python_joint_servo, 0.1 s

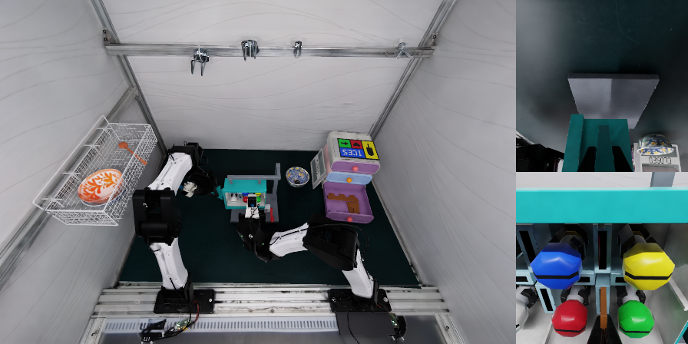R joints 67 123 64 44 65 14, 331 76 129, 99 1 -11, 1 -100 -1, 3. L joints -2 111 97 -76 24 -92, 364 226 145, -1 -42 -91, 100 0 -1, 10. Camera -125 64 865, 64 -2 -76, -1 -100 1
right.servo_j([1.165, 2.150, 1.116, 0.773, 1.134, 0.247])
right.gripper.move(0.003)
left.servo_j([-0.040, 1.930, 1.694, -1.331, 0.427, -1.599])
left.gripper.move(0.010)

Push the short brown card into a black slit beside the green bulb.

right.servo_j([1.159, 2.199, 1.127, 0.912, 1.146, 0.149])
right.gripper.move(0.000)
left.gripper.move(0.000)
